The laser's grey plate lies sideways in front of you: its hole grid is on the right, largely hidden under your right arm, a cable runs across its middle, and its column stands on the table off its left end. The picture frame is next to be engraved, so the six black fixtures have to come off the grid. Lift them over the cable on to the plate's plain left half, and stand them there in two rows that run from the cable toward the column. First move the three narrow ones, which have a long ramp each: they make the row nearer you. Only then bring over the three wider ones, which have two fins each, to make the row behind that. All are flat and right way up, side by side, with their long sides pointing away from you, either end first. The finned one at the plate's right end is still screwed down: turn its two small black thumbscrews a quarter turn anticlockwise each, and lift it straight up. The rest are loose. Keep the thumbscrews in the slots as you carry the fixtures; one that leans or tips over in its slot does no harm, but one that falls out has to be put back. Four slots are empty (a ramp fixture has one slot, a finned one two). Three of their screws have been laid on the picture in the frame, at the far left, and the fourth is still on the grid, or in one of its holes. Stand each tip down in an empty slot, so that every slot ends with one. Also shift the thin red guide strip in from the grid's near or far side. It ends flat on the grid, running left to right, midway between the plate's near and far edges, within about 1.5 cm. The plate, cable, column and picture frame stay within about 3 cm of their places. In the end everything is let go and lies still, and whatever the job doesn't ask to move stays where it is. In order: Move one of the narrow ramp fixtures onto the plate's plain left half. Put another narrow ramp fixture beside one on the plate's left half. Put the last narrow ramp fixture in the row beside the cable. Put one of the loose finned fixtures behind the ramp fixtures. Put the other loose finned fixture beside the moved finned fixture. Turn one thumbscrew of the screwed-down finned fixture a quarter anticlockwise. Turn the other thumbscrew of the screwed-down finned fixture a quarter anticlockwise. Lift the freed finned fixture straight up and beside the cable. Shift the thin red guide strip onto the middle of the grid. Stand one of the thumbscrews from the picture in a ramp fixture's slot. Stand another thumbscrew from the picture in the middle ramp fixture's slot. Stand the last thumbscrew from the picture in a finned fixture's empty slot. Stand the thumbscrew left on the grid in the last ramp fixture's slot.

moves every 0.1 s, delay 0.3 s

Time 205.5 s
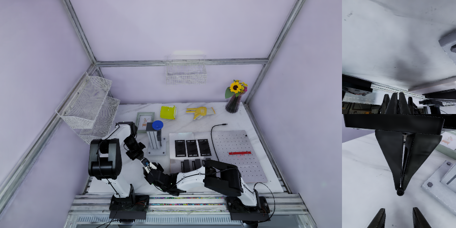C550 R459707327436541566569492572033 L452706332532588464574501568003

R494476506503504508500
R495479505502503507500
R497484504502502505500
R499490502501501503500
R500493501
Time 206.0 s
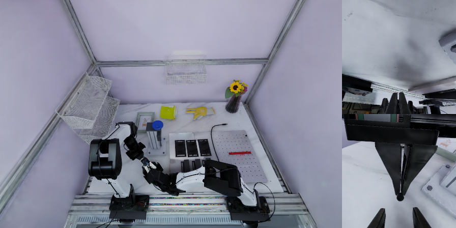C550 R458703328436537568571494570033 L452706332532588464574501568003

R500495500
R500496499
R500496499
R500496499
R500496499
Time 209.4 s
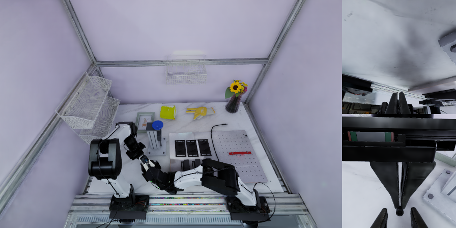C550 R456704331436535569572496569027 L452706332532588464574501568003

hold
hold
hold
R500500500500500500472
R500500500500500499472
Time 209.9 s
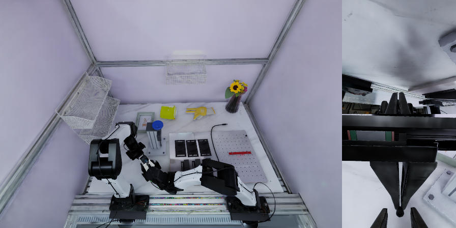C550 R455703331435534568572496570027 L452706332532588464574501568003

R500500499500500500491
R500500499500500500492
R500500499499500500492
R500500499499500500492
hold
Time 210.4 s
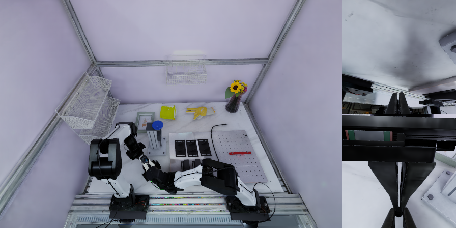C550 R455703331436534569572496569008 L452706332531588464574501568003

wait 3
L500500500501500500514
L500500500501500500513
L500500500500499500510
hold
R500498501 L500500498
R500498501 L500500498
R502495499 L498502500
R504491496 L497504502
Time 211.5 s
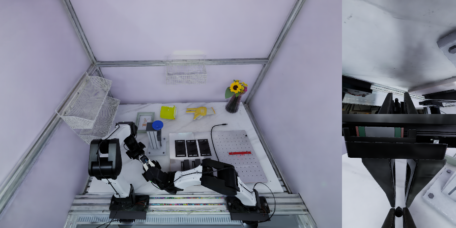C550 R455704331436535568572496570008 L452706332531588465574501568015

R517489489499497497492 L493502506
R530486483497495493492 L490500509
R532484481496494492492 L489500510
R533483480495492492492 L491500506498501500515
R535490477494490489492 L492500500496502500515
R539501476493490486492 L493500499496502500509
R542503477492489484492 L494502498496502500500
R544504479492488483492 L495503496495502500500
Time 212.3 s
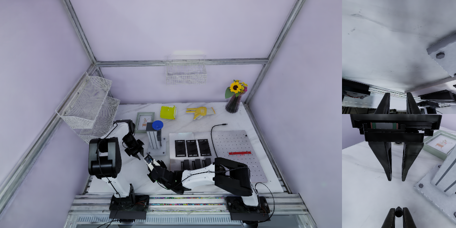C550 R466699326435543562567494574008 L449704337533589469572498569029

R541505482493488484492 L496504495495502500500
R543508493492487483492 L496504496495502501500
R546512503491486481492 L496504497496502501500
R539514504493488483492 L497503497497501501500
R536515508493487483492 L498501497
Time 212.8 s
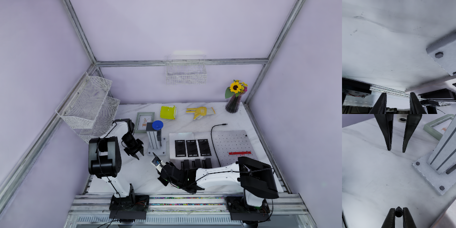C550 R480697319436559549556493582008 L449704337533589467573498569030

R534517511492485483492 L498500498
R532515513492485484492
R531509520492485485492
R528506518492483486492
R526507515492483486492
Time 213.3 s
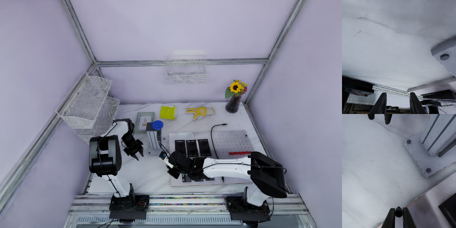C550 R494702328445576536547492588008 L448705336532588465573501568030

R529515515491483484492
R531521512490483483492
R530522510489484483492
R523518502491486487492
R518517498492487490492
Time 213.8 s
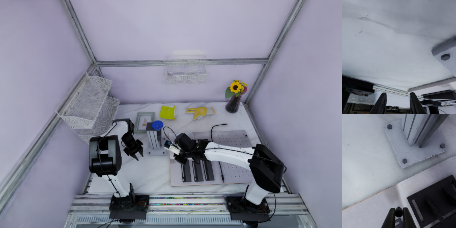C550 R504701341453585524535493593008 L448705336532588465574501568030

R516517496493489491492
R514517497493490492492
R513515499494492493492
R512513498494493494492
R510511497494494495492
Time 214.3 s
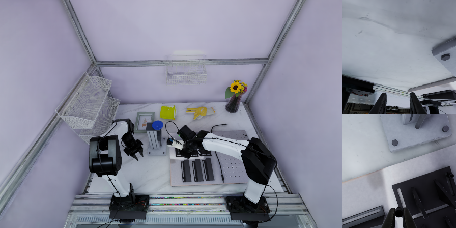C550 R510706345461591514525496597008 L448705336532588465574501568030

R508513495495494496492
R507514494495495497492
R506516493495495497492
R505515493495496497492
R505513493496496497492
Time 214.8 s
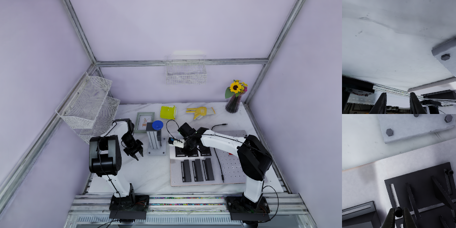C550 R513708348464593511521497598008 L448705336532588465574501568030

R504510493496497498492
R504507493496497499492
R504507493496498499492
R503507493496498499492
R503507493497498498492
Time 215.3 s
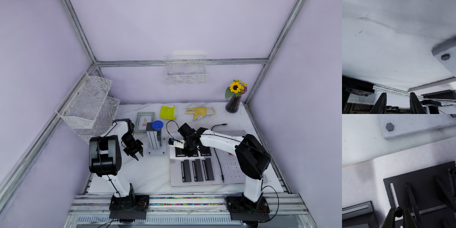C550 R513710348465593510520497598008 L448705336532588465574501568030

R503507493497498498492
R503505495
R502503496
R502502497
R501502498
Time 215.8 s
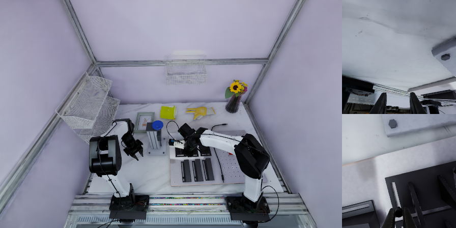C550 R514711347465594507518500598008 L448705336532588465574501568030

R501501499
hold
hold
hold
R499503501
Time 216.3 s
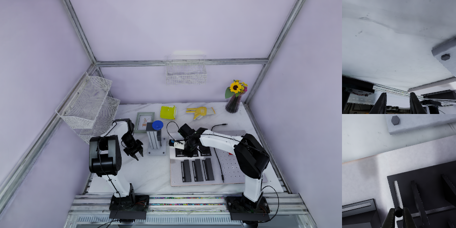C550 R514711346466594506518500598008 L448705336532588465574501568030

R499506502
R498507502
R498508502
R497508503
R497506503
R497504504
R497501504
R497499504
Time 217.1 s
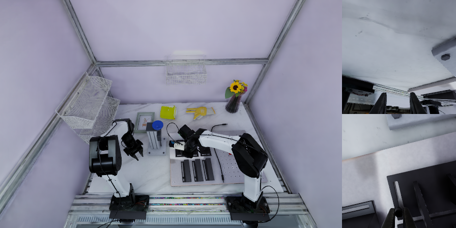C550 R514715346467594505518501598008 L448705336532588465574501568030

R497499503
R498499503
R498500502
R499500502
hold
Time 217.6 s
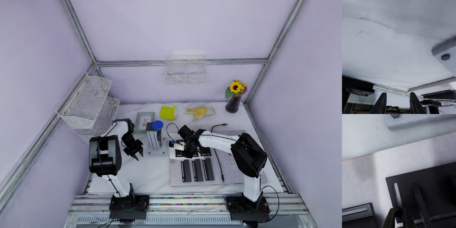C550 R514715346467594505518501598008 L448705336532588465574501568030

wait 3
R501504499
R501506499499500499492
R501507500
R500504501
hold
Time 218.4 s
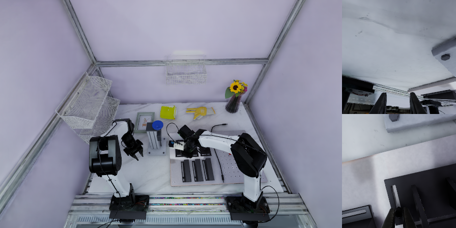C550 R514716346466594506518500598008 L448705336532588465574501568030

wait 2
R499500500500500500514
R500500500500500500508
R499497500500500500506
R499493501
R498487502502500502500
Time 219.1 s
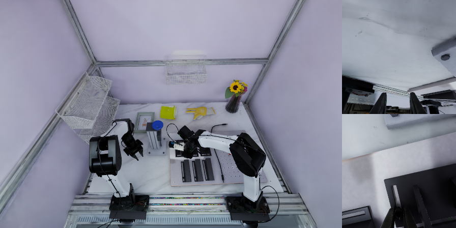C550 R514717346467594505518501598018 L448705336532588465574501568030

R497481503503500503500
R497466503503500503500
R498450503503501503500
R506442506505504504500
R516440508506507505500
R532454509507513505500
